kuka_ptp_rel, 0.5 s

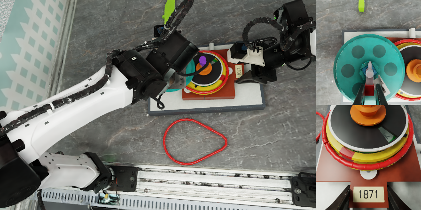R joints 17 109 62 -29 -44 -70, 318 -86 50, -3 71 -71, 100 4 1, 50. L joints -46 87 62 -44 -21 -43, 282 109 130, 50 2 -86, 4 -100 0, 12. Camera -1 3 712, 31 21 -93, 7 -98 -20

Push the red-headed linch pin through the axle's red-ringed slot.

R: PTP_REL {A1 0.08, A2 -0.27, A3 -0.51, A4 0.24, A5 0.16, A6 -1.16}
R: GRIP(9.2)
L: PTP_REL {A1 -0.17, A2 -0.04, A3 -0.82, A4 0.74, A5 -0.06, A6 -0.17}
L: GRIP(0.0)
